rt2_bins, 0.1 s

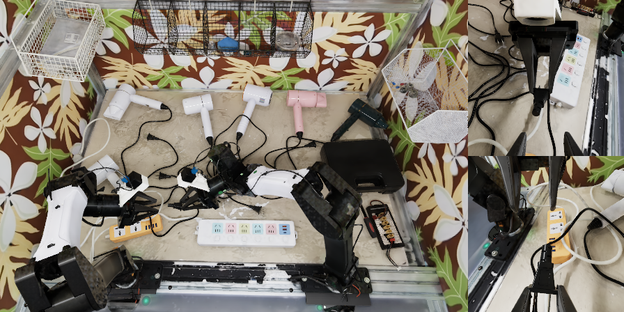R 183 138 115, -38 85 -37, 92 30 -26, 24. L 158 218 161, 19 -83 -52, -91 -35 22, 36. Camera -119 -17 898, 52 2 -86, 2 -100 -1

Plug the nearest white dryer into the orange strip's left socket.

0 128 129 128 130 129 129 255 129 126 127 128 129 128 160
